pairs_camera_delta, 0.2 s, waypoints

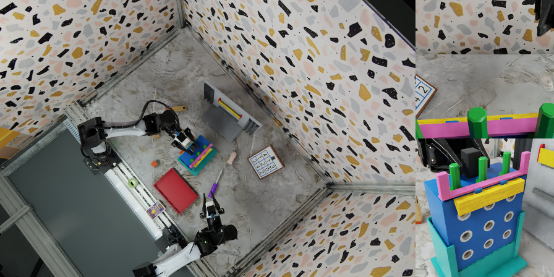R 2 244 1253, -22 -92 32, 97 -22 3, 28. L -62 49 1284, 71 70 3, -70 71 -9, 41. Camera 1508, 0 -16 -99

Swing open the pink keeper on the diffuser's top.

R: position x=-1 y=+0 z=+0 rotation rx=-0.3 ry=+0.1 rz=+0.2 grip=-1 | L: position x=+0 y=-4 z=-2 rotation rx=-0.3 ry=-0.8 rz=-0.7 grip=+1
